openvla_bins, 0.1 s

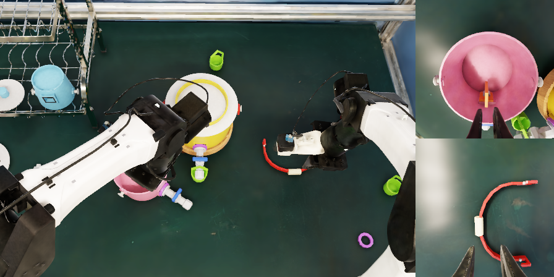R 223 46 883, -34 39 86, -5 -92 40, 31. L -118 66 807, -22 32 92, 52 -76 39, 13. Camera 866, 5 -43 -90

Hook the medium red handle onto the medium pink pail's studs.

128 128 128 128 128 127 86 128 128 128 128 128 128 34
